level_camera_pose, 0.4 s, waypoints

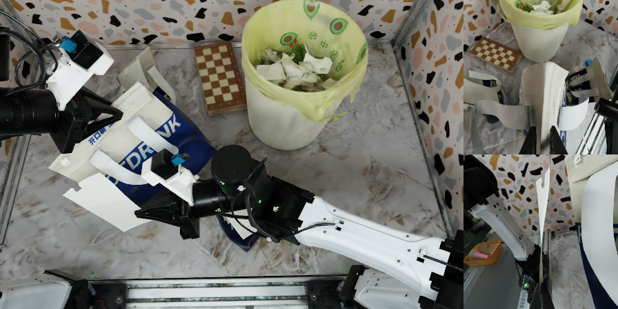R -151 544 146, -98 16 -15, -9 35 93, 0. L -186 438 274, 62 67 41, 61 -9 -79, 13. Camera 843, -1 91 42, 100 1 0
R462636287402516485491535593000 L453609318562567541561491421013

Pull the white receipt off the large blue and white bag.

R472629289403518487491524597000 L446612308554571545573487433000
